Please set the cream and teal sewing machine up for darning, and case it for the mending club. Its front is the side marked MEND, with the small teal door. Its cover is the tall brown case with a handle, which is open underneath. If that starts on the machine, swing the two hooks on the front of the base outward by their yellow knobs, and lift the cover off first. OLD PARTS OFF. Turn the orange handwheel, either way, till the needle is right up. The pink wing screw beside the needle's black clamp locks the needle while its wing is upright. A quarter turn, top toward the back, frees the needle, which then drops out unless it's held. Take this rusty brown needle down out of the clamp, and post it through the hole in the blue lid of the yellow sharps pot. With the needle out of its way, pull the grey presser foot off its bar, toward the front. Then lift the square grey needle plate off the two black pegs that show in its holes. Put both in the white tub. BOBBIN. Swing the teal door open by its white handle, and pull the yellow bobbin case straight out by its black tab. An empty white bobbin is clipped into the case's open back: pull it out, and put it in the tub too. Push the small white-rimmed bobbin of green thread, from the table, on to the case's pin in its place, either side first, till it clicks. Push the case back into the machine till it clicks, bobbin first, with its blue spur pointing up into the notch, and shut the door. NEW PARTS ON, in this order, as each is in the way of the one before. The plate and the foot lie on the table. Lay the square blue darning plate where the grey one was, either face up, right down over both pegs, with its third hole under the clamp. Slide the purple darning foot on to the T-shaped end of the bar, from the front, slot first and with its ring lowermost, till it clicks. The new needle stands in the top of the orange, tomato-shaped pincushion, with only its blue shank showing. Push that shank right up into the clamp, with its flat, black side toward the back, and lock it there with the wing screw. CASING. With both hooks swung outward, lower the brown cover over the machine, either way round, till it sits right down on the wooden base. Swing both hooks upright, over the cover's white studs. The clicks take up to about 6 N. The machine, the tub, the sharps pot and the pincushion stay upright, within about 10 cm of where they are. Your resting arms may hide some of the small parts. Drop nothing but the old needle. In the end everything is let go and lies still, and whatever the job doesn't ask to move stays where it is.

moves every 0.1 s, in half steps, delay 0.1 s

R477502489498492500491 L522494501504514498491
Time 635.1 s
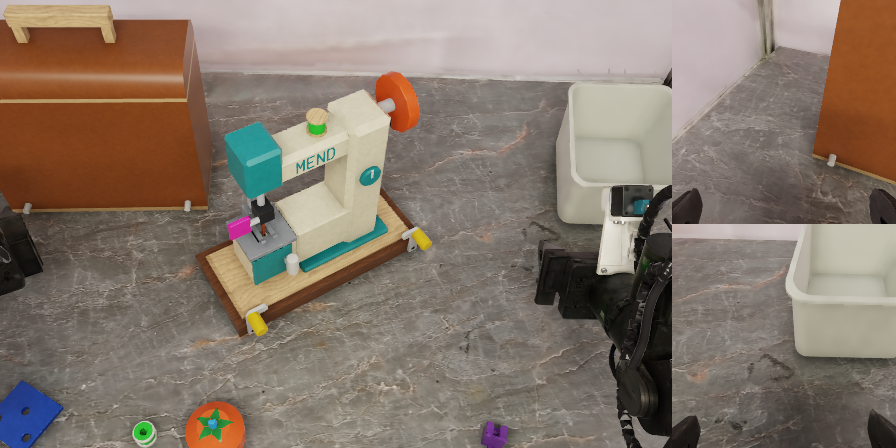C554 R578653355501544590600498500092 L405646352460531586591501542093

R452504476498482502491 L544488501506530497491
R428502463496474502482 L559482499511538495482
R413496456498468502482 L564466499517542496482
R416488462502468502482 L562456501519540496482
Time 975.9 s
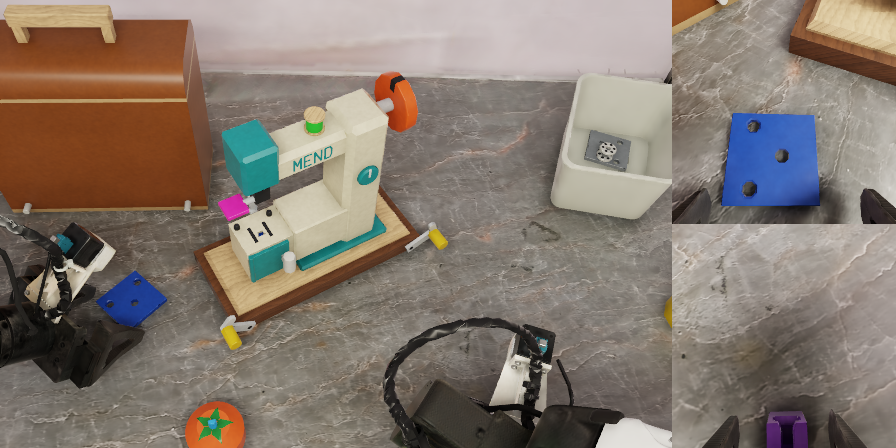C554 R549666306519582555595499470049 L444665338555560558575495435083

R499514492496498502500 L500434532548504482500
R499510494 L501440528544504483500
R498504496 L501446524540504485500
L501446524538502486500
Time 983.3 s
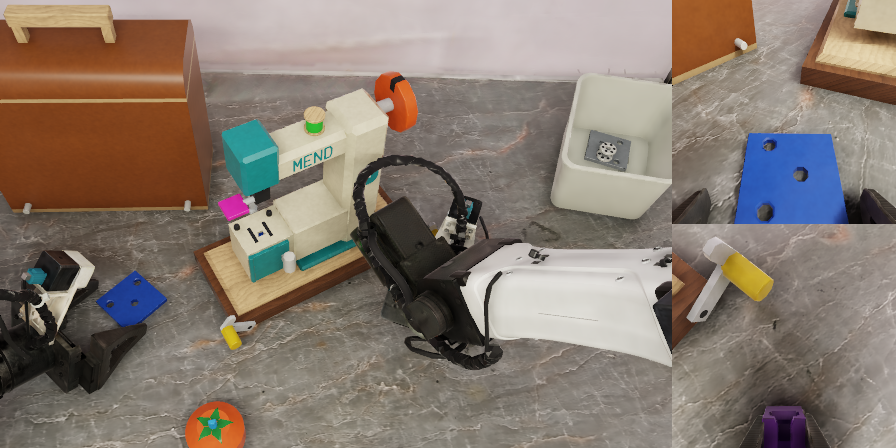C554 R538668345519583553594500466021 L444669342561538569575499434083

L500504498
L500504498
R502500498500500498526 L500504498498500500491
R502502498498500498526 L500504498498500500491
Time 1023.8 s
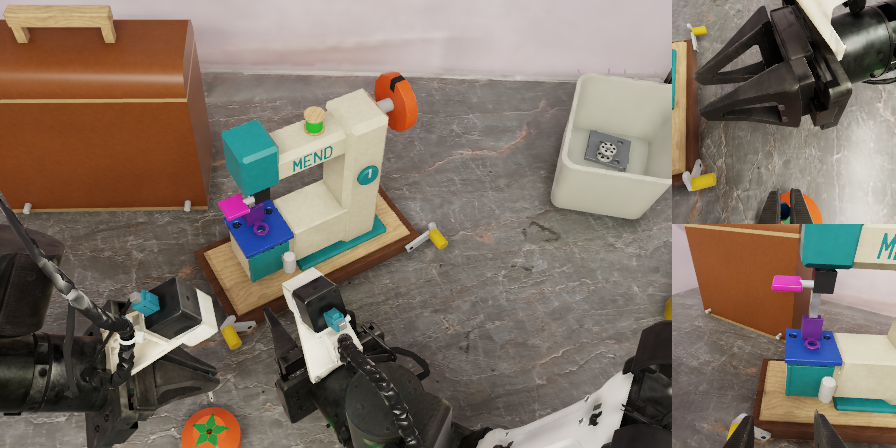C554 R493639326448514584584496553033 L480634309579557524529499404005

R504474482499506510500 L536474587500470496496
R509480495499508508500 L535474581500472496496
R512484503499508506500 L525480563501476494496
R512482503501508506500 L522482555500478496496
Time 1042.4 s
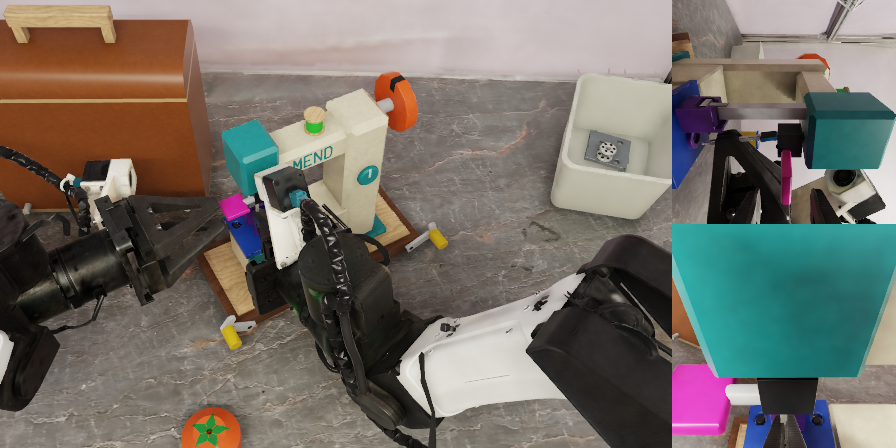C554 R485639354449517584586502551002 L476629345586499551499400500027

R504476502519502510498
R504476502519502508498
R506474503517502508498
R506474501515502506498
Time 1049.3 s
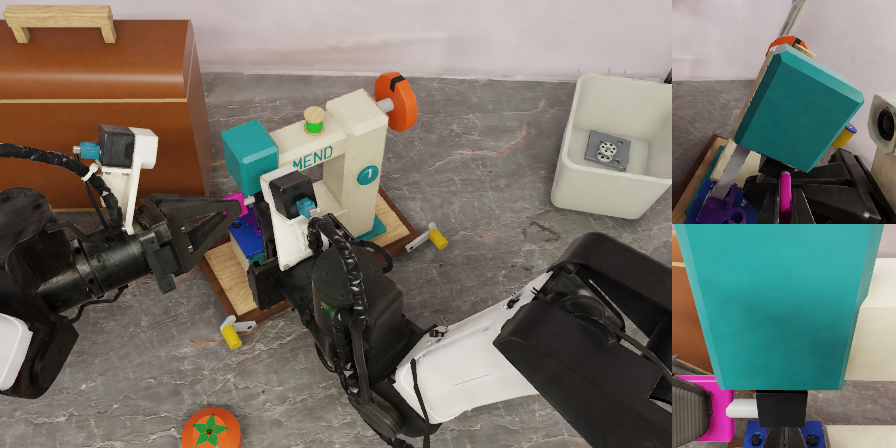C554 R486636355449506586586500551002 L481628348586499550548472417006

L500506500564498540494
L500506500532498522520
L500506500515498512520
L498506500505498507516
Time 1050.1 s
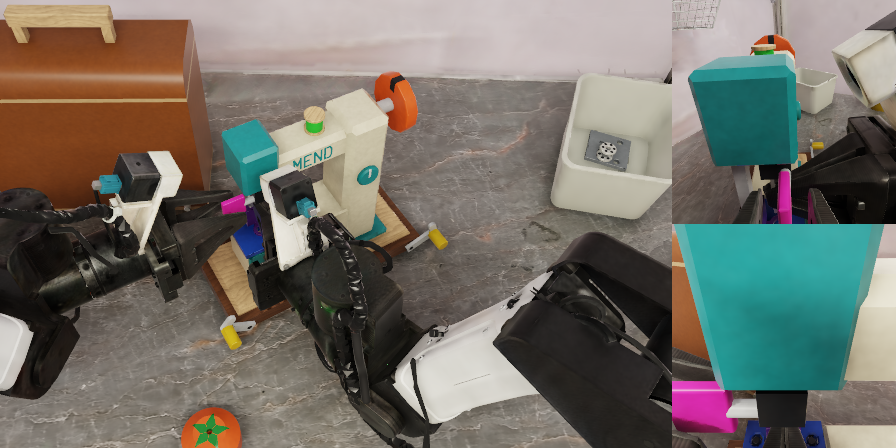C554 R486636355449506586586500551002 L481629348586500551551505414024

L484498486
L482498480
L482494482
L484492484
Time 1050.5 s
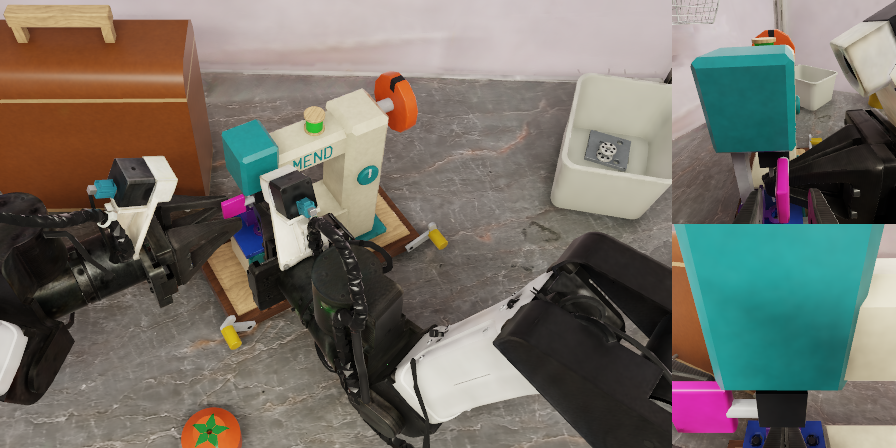C554 R486636355449506586586500551002 L479629347586501551551505414024

L482494486
L479496488
L479494488500502498500
L487492488
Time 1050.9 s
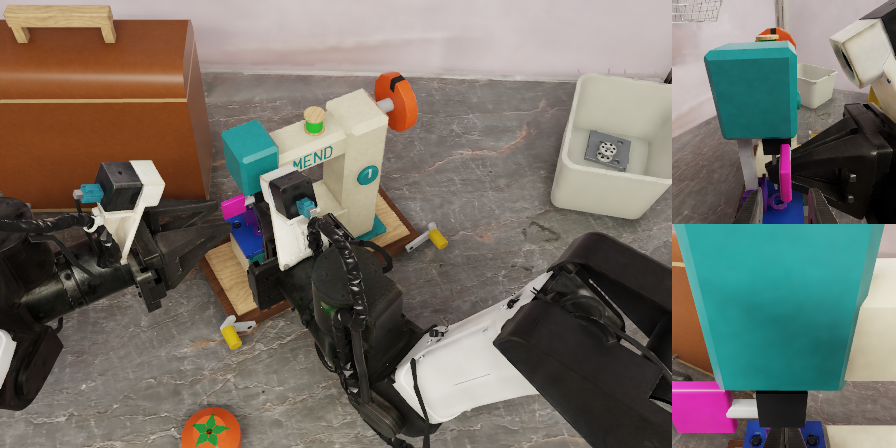C554 R486636355449506586586500551002 L476629346586501552551504414024

L493492489
L495498491
L495502493
L495502493
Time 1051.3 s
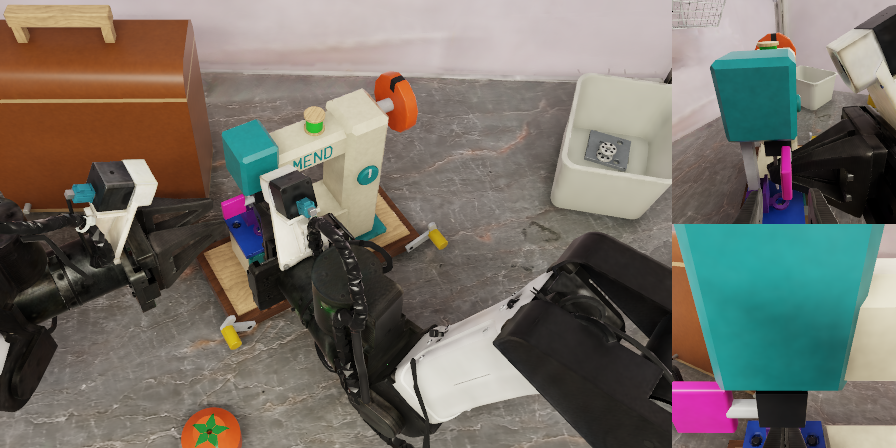C554 R486636355449506586586500551002 L476628345586500551551505414024

L495502493
L497500494
L498498496
L500496498
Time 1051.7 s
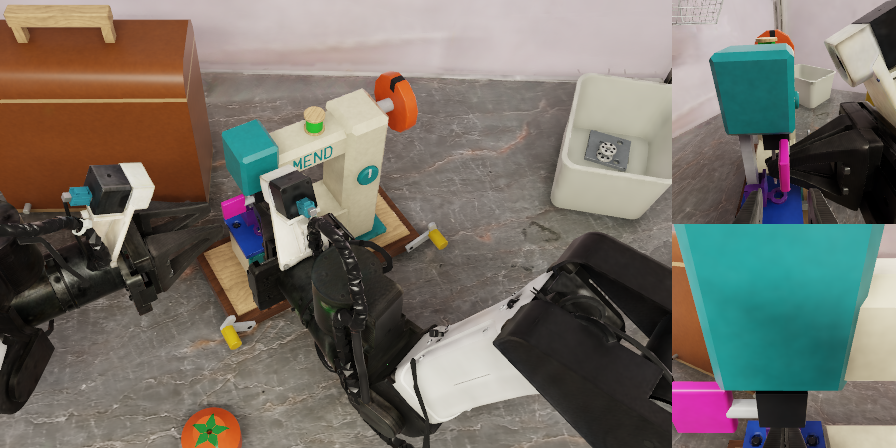C554 R486636355449506586586500551002 L475629345586501550550504414024

L500496500
hold
hold
hold
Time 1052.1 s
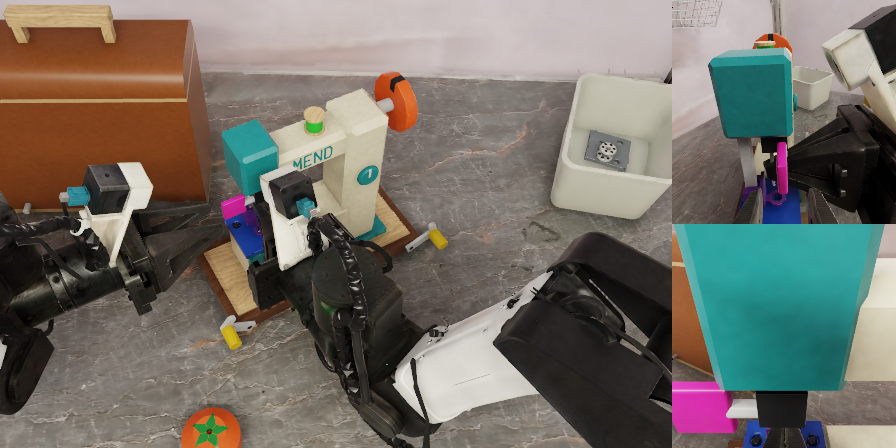C554 R486636355449506586586500551002 L475628345587500550550504414024

hold
R500498500500500500516
R500498500500500500516
R500500500500500500513
R506514497
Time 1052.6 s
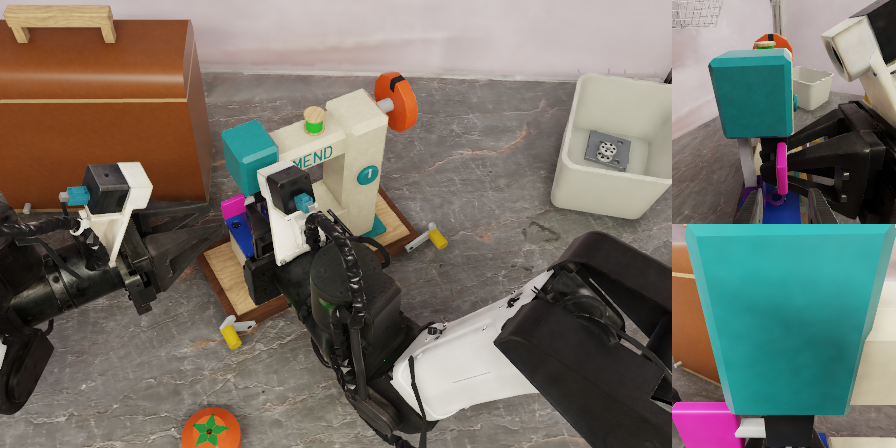C554 R485634355448504586586501552017 L475628345587500550550504414024

R506514497
R506514497
R516510482 L486496482496502500500
R526508469500502498500 L470492462492504501500
R531510455498502496500 L451492468499502508511
R534524452495502493500 L446494482506498517511
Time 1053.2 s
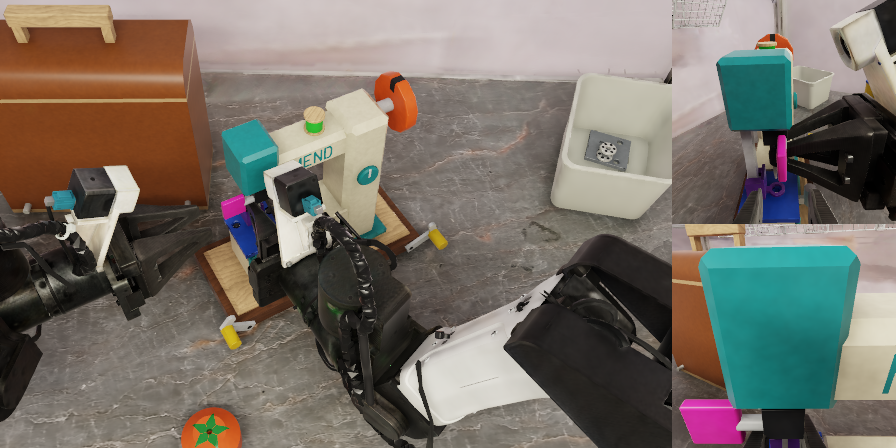C554 R488631351448500585585502552018 L469625342586500552552506415032

R536530454491498489500 L448504510509494525506
R535542458488492484500 L455510525511492529500
R545556463480484478500 L466498536512492532500
R554566470475476471500 L471480545515492530500
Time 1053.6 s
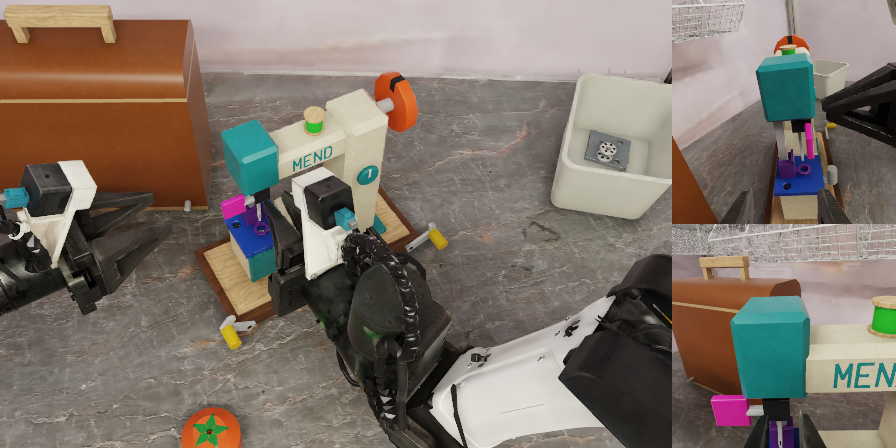C554 R492624346446495584584503554018 L462624345582505557555517418035

R569568476473472471491 L477470544513492530500
R575572477469470468491 L479466542511490527500
R552590472468472468489 L484480530505490523500
R546600465465470470492 L483478528505490523500
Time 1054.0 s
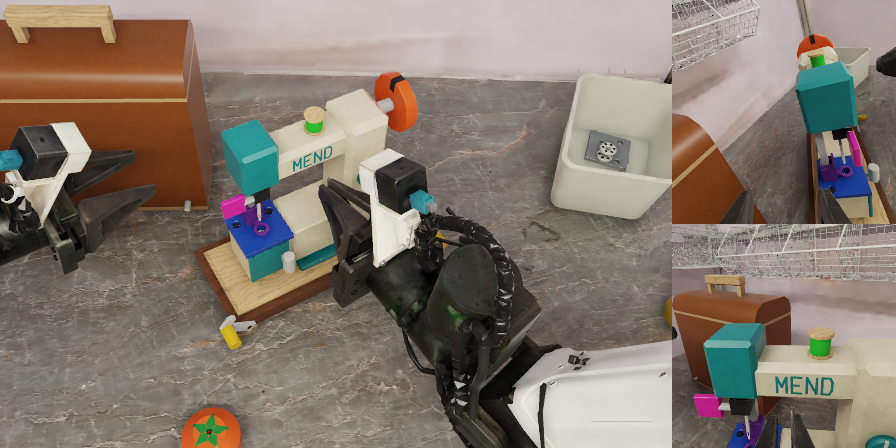C554 R508616346440494580580501560001 L459616351579510561555532423035

R551606464463470470500 L480470532505488523500
R540612464463474472500 L483470528506490519500
R548600465465474476500 L482456530510488521500
R549600461464472478500 L480454530513488526500
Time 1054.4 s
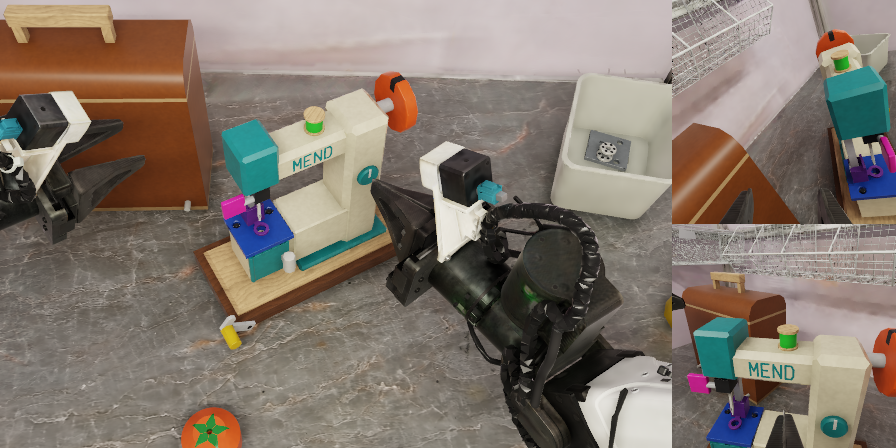C554 R517615344433496574574499567000 L456611355575513565555541427035

R561602461464470480500 L476444535519486530500
R565598463466472484500 L472440537522484533500
R557598464465470486500 L467448540526482537500
R552598466463468488500 L463456544530482540500
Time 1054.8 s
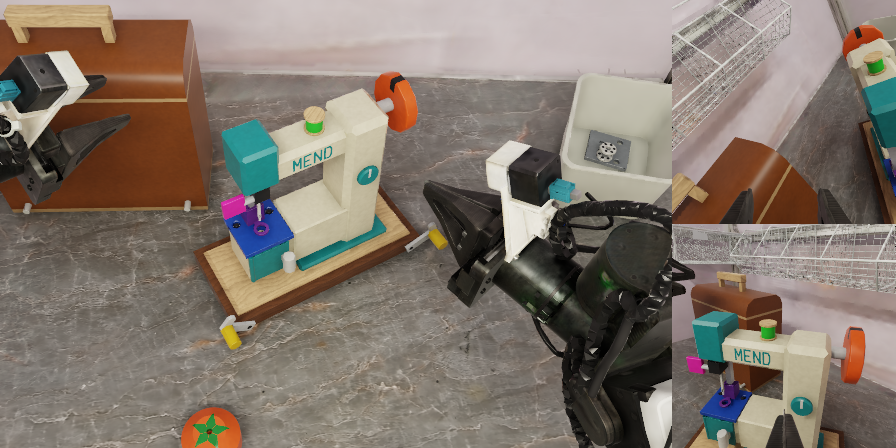C554 R529614343429496571571496570000 L453602360569515570553556436035

R554594470465470490500 L456470547531480542500
R553590474467472492500 L452482549533480544500
R549588476466476494500 L450498549529478544500
R547586479466478498500 L448506546527476545500
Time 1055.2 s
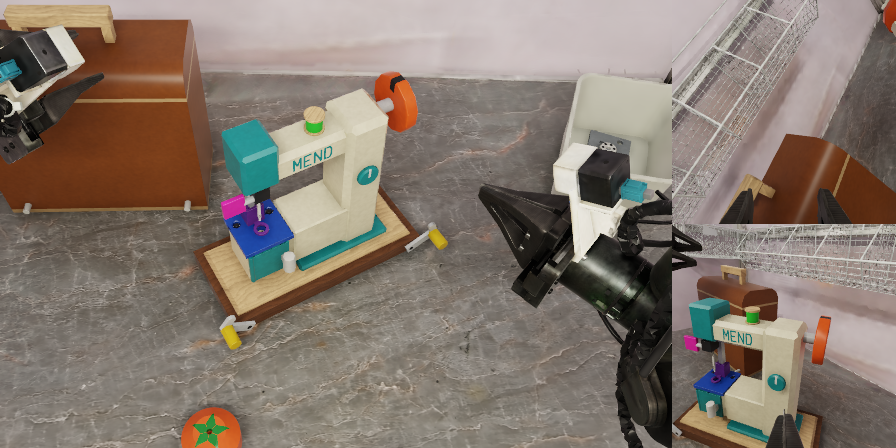C554 R542614343425497566566492575000 L447597366560514579545575452035

R537582472466480498500 L449502538527476545500
R532578466466482500500 L448492534527474545500
R528570471468484502500 L450484528527474545500
R531570479467486504500 L451478524529472546500
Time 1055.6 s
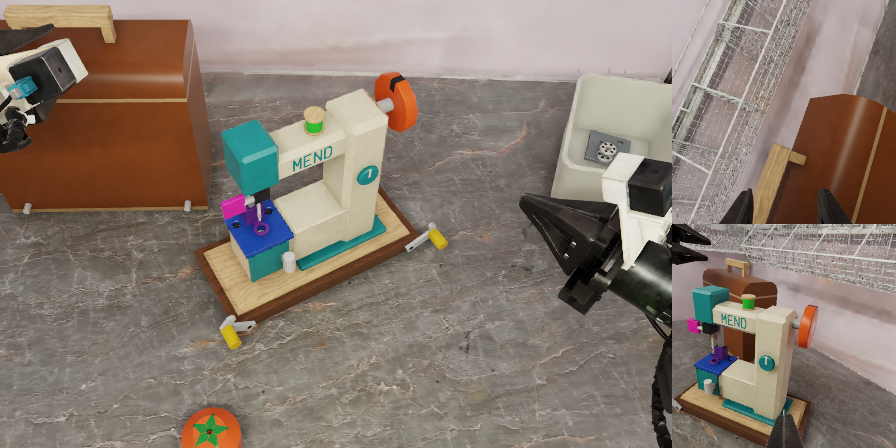C554 R550615341422498563563488577000 L440598370548516586533588465035

R526570485465492506500 L451472520529472546500
R521566488467496508500 L452466516531470546500
R509564489467496508500 L454468515531472546500
R503564492465496508500 L456472513533472544500
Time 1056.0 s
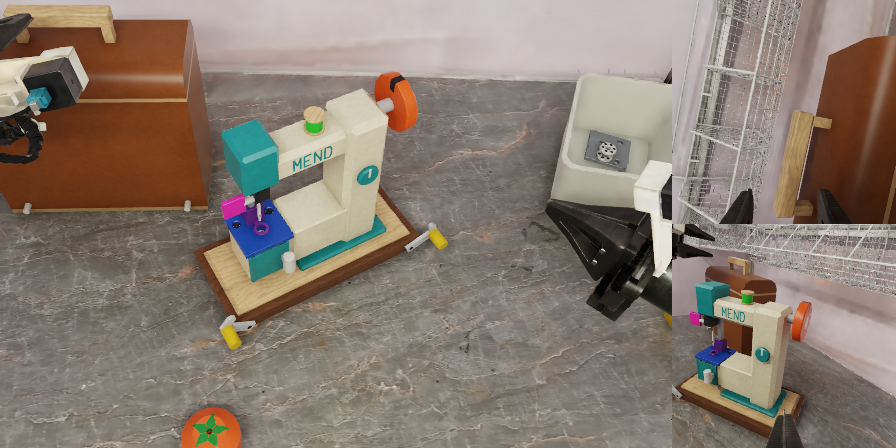C554 R555615340422498563562486577000 L434597373534515593517596479035

R497568492463496510500 L468486516528476539500
R497568494463496510500 L476500519524480535500
R499568494463496510500 L491510527517488524500
R498568496463498510500 L500524532510494515500
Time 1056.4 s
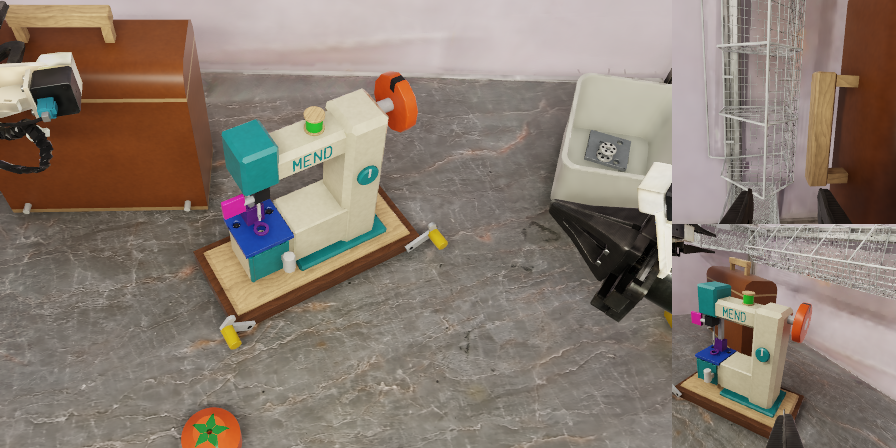C554 R555615339421498562561486578000 L429596375522508597501600491035

R498566496463498510500 L506532533505498511500
R498560496465500510500 L509530525501498506500
R498548496471500507500 L510522519
R498532496479500506500 L510518517502500502500
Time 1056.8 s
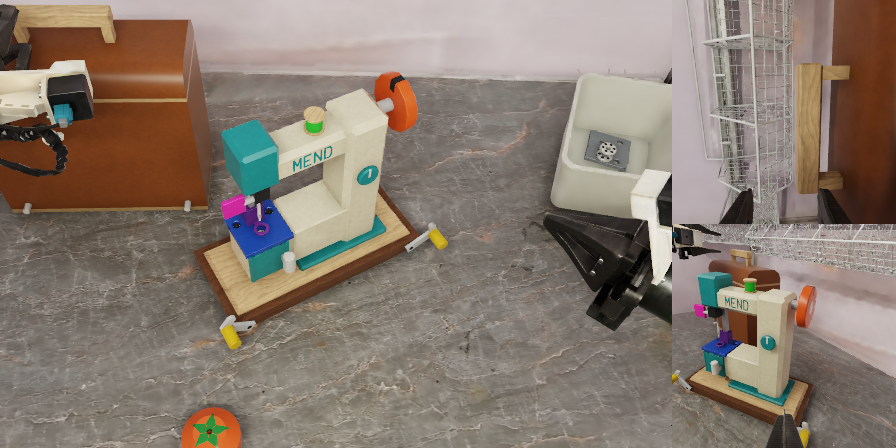C554 R555621339421503561561496579000 L429600379521508597499600492035

R498520498485500504500 L508520515
R498512498492500503500 L508522515498500502500
R500506500 L508522515
L511520513
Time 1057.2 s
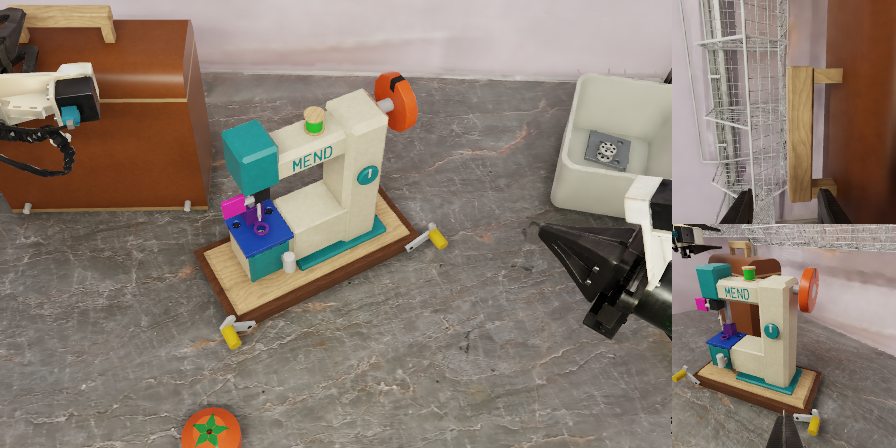C554 R555623338421505561561501579000 L430602380521509597499600491035

L509514511
L509510509
L507506507
L507506507
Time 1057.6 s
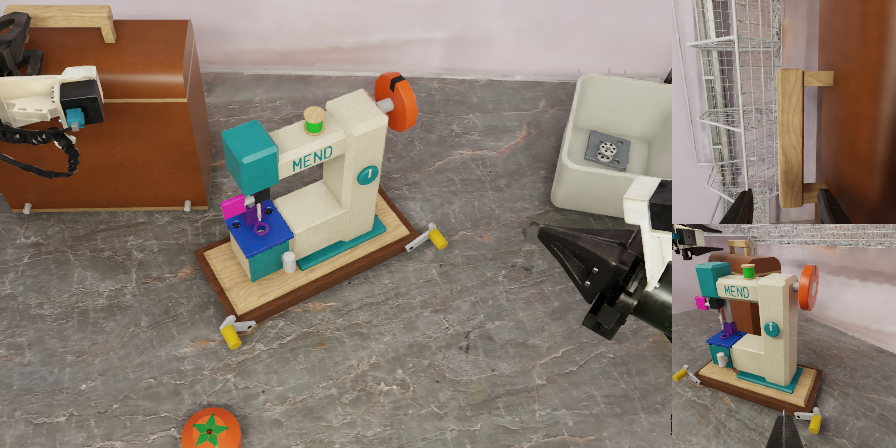C554 R555624338421505561561501579000 L430603380521509597499600491035

L507508507
L507508507
L505508507
L502502504
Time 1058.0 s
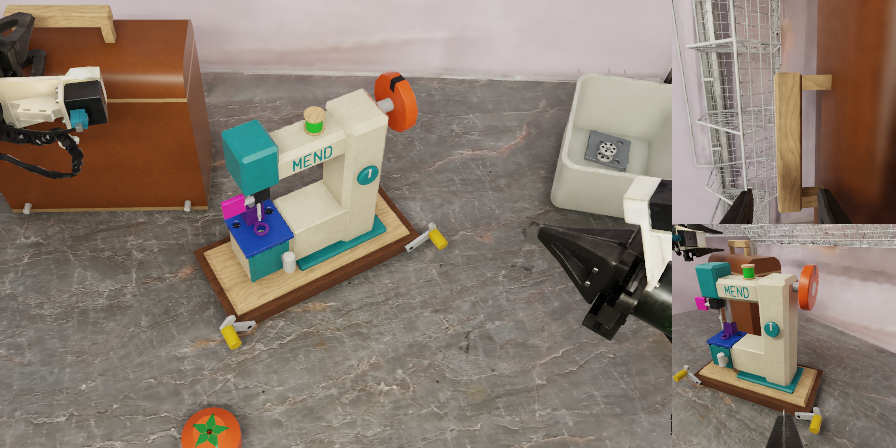C554 R555624338421505561561502579000 L431605381521510597498600490035

hold
L500496500
hold
hold
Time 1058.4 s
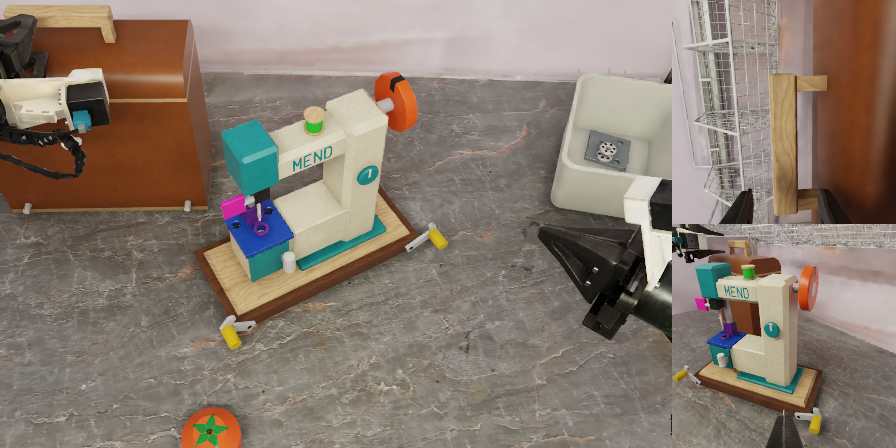C554 R555623338421505561561501579000 L431605381521510597498600491035

hold
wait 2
L503498512
L507500523
L510500533
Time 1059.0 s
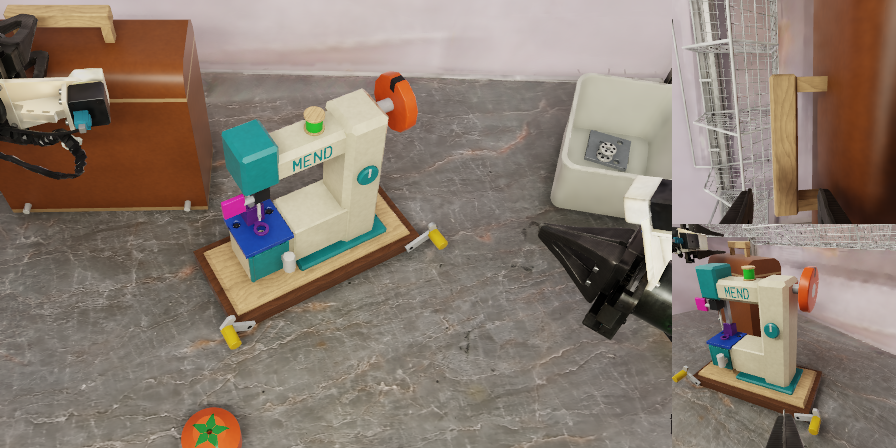C554 R555623338421505561561501579000 L431605382521510597498599490035

L512496538
L510490535
L506486533
L501486522
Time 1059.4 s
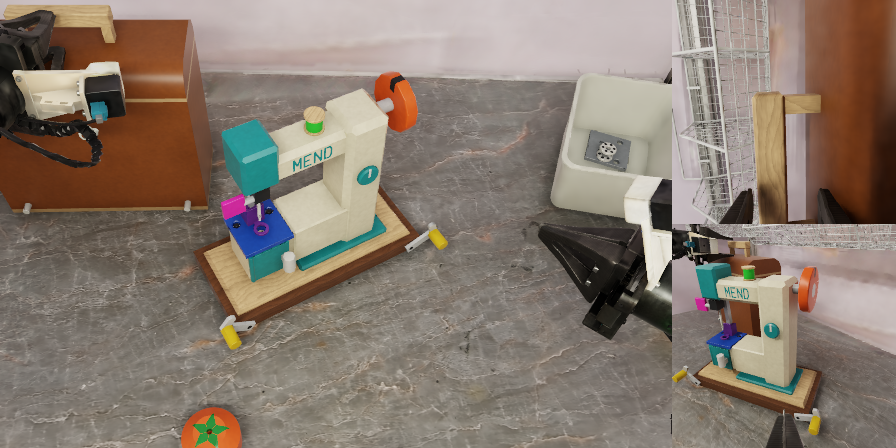C554 R555623338421505561561501579000 L433607387522511597498599489035

L500486520
L502488518
L504490521
L503490523
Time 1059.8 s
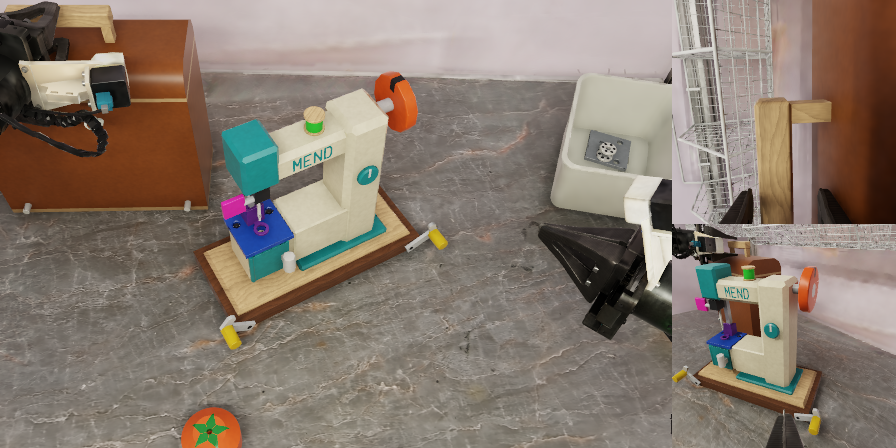C554 R555623338421505561561501579000 L434606390521510597498599490035

L503492523
L503494523
L502496516
L501496510
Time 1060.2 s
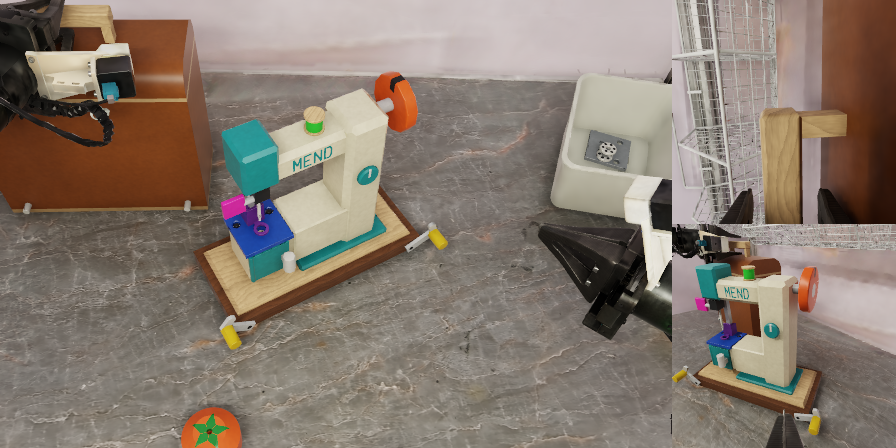C554 R555623338421505561561501579000 L435606392521509597497600491035

L499498506
L499498506
L499498506
L499498506
L500498504
hold
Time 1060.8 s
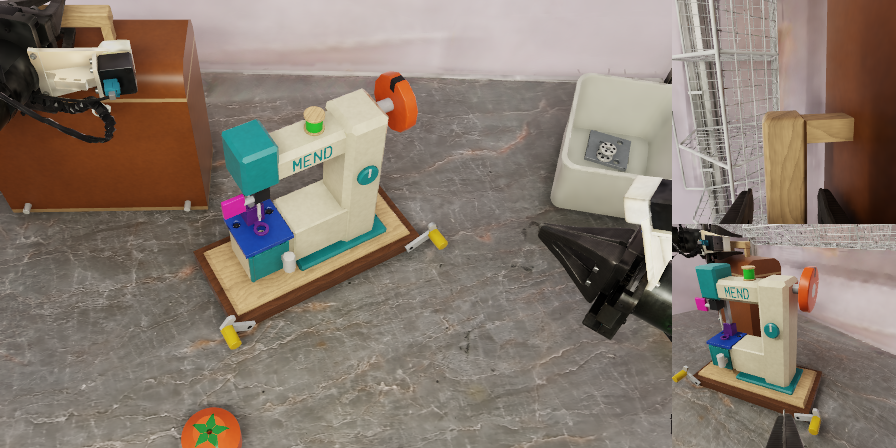C554 R555623338421505561561501579000 L435605393521509597497600491035

hold
hold
L500504500
L500504500
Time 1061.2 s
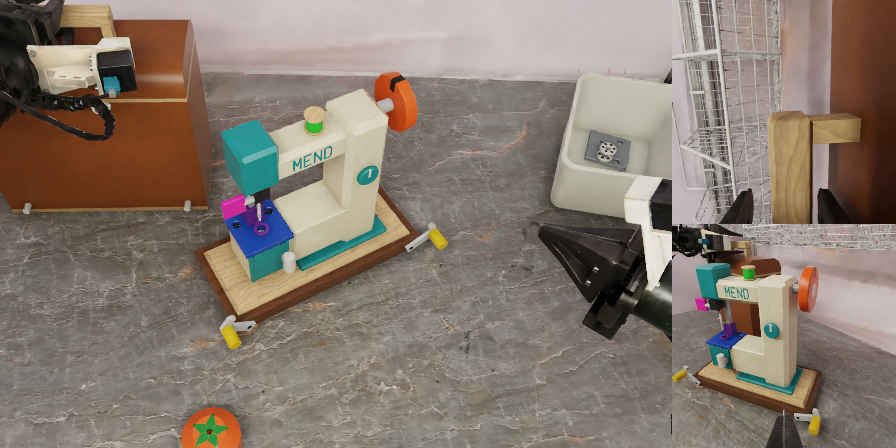C554 R555623338421505561561501579000 L435605393521509597497600491035

hold
hold
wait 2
L500492500506502499491
L500484500514502498491
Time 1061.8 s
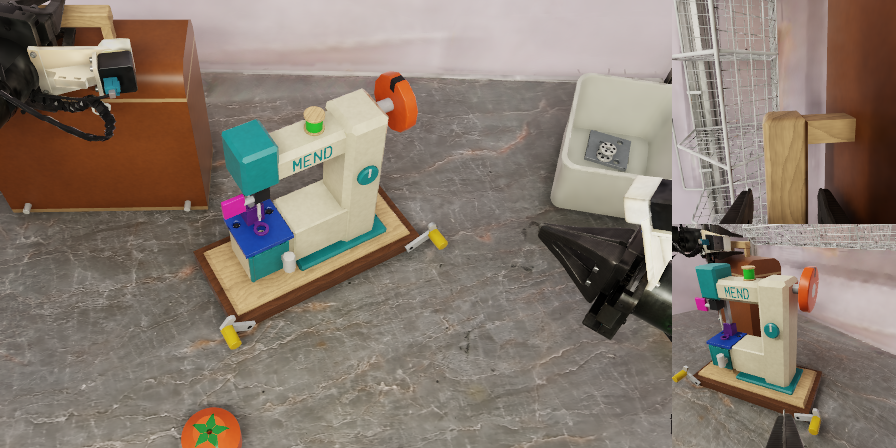C554 R555623338421505561561501579000 L434605393521509597498600491029

L500492498514502498490
L500502496512502497495
L503504494510502497483
L503502492508504499485
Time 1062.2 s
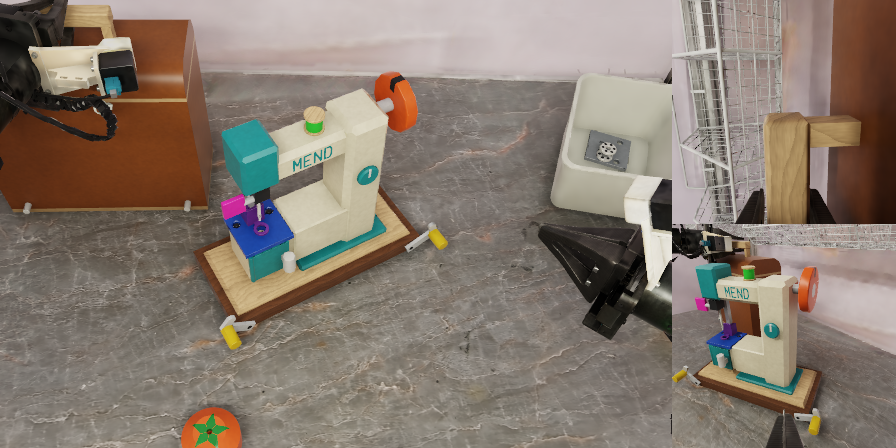C554 R555623338421505561561501579000 L434606394521506598499600494019

L503498492508504499487
L503498492506504501491
L503498492506502501491
L503492492504504500492
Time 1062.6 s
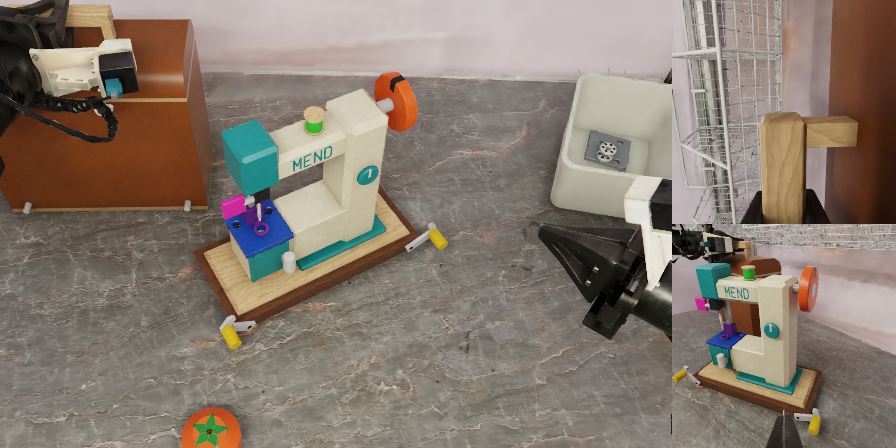C554 R555623338421505561561501579000 L435606394521505598499600495018

L503488492500504500490
L502476486
L499462478
L496446465
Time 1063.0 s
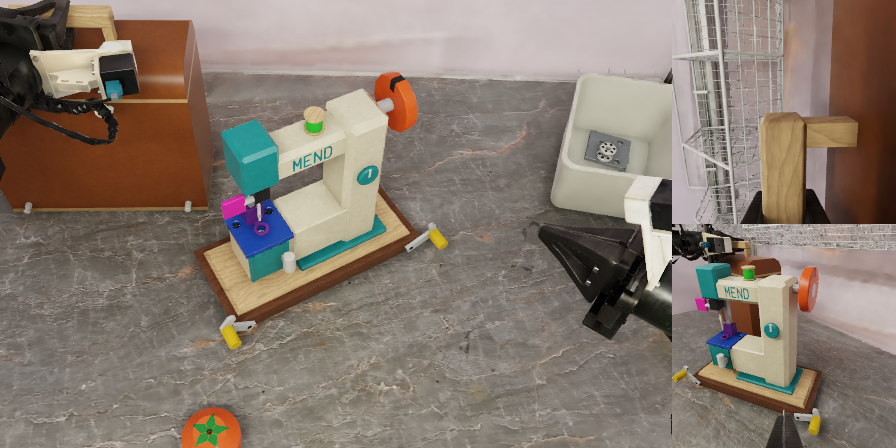C554 R555623338421505561561501579000 L435606393522506597499600494018

L493430455
L489416454506500501490
L487410456512498499490
L488428468512498499490
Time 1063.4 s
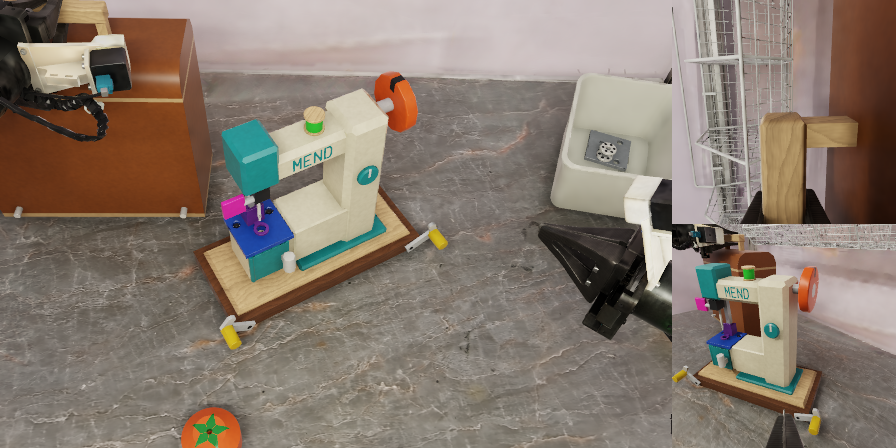C554 R555623338421505561561501579000 L435599389523507597499600493018

L491450477508498499490
L490464483
L492468485
L492464485508500501490
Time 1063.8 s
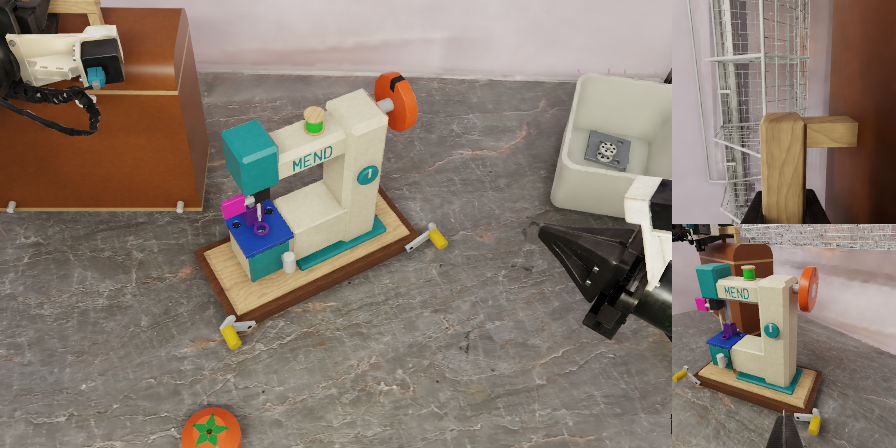C554 R555623338421505561561501579000 L435598388523507597499600493018

L492460485508498501490
L491462487508498501490
L497470490508500501490
L498484496
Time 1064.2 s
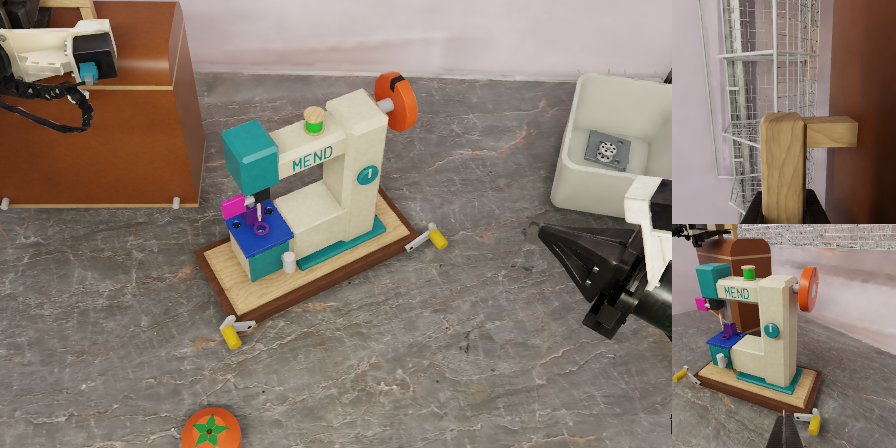C554 R555623338421505561561501579000 L434593386523504597499600496018

hold
L500502504
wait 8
L496494496494498499490
L495486489486498498490
L490454481484496498490
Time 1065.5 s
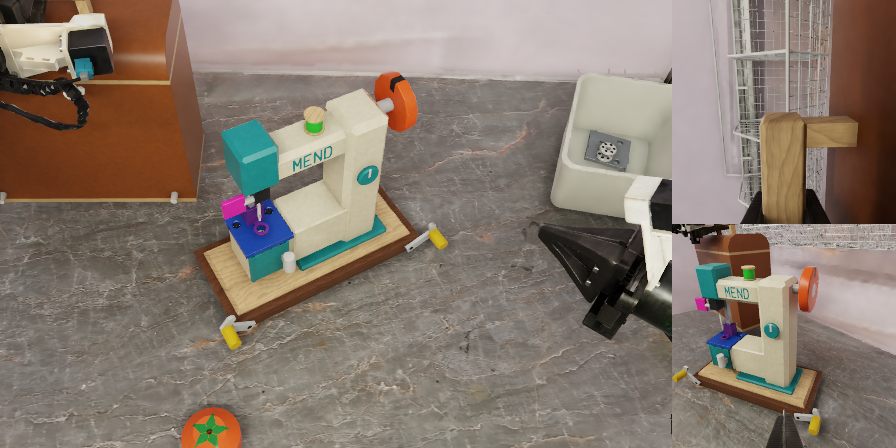C554 R555623338421505561561501579000 L433594386523507597499600493018

L487416470486496498490
L485374460492494497490
L485358452496492498490
L486366448495488495490
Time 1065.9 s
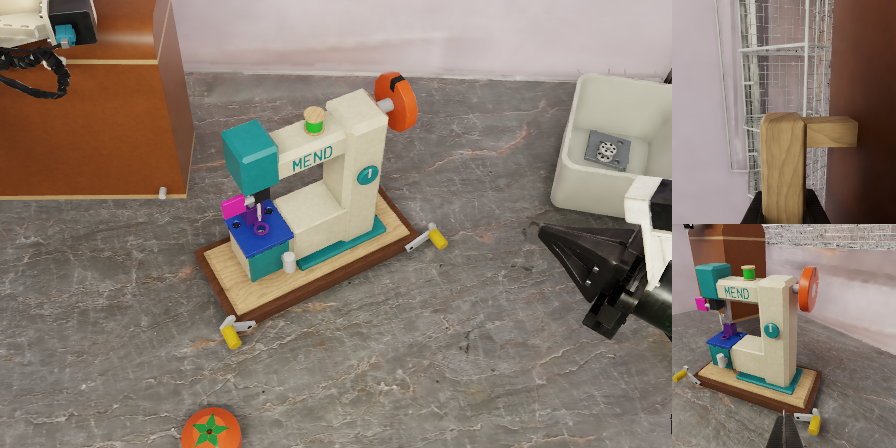C554 R555623338421505561561501579000 L432578384521507597499600493018

L486384450489484495490
L492398449485478494490
L498402445485474492490
L507398438489472493490
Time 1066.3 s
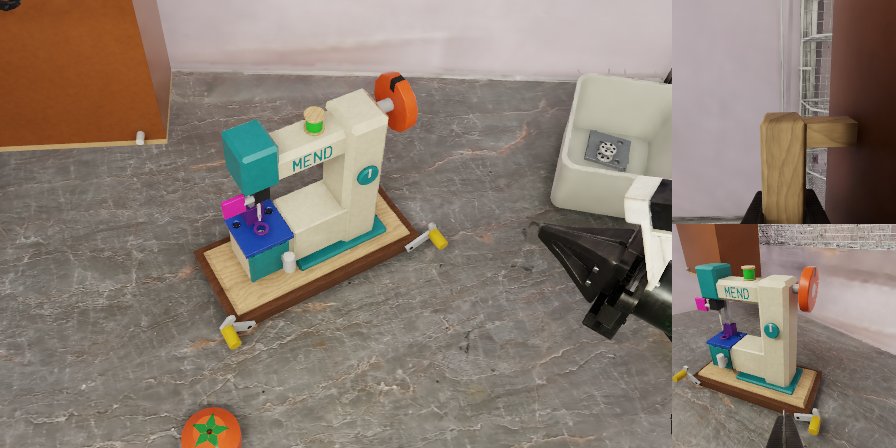C554 R555623338421505561561501579000 L430557379513506599500600494018

L510394435491470491490
L516400433495466491490
L523412438497464492490
L540454454495466491490
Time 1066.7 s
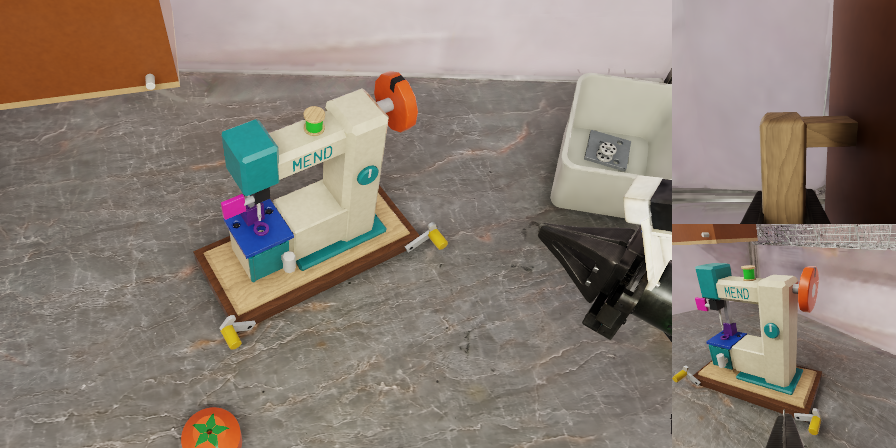C554 R555623338421505561561501579000 L436534369503499600504600501018

L546488469493466491490
L524518487489472495490
L528524487489472495490
L535516480493470493490
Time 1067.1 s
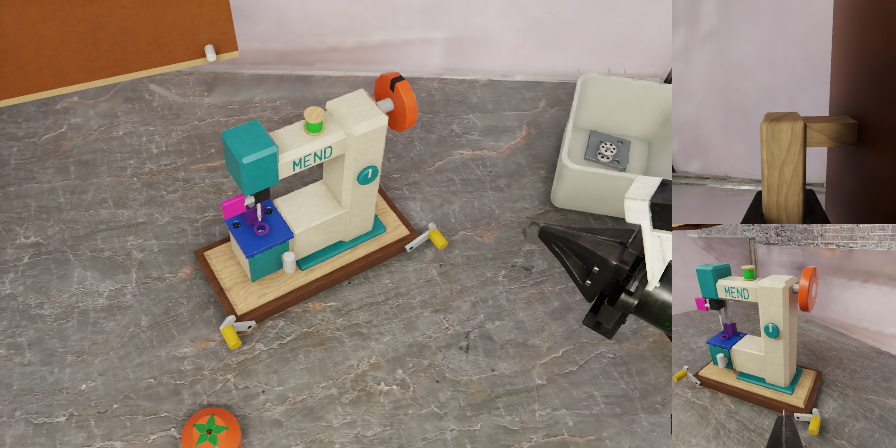C554 R555623338421505561561501579000 L446532365495500600506600500018

L527504477497476494490
L539502472499478494490
L539500474501476494490
L531498477501478494490
